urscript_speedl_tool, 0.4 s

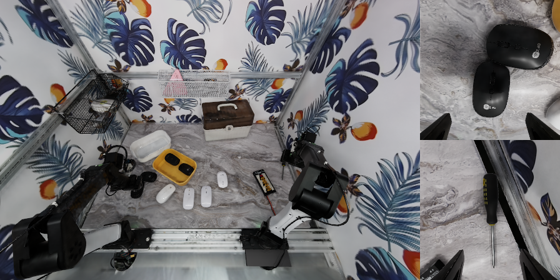R 441 700 411, 16 93 33, 92 -1 -40, 63. L -402 720 277, -1 99 16, 100 0 6, 88. Camera 796, 0 78 63, 100 0 0

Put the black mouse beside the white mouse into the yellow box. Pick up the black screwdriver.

speedl(in_tool([-0.009, -0.005, 0.026, 0.00, 0.00, 0.00]), a=5) # right
rq_move(82) # right
speedl(in_tool([0.000, 0.000, 0.000, 0.00, 0.00, 0.00]), a=5) # left
rq_move(13) # left
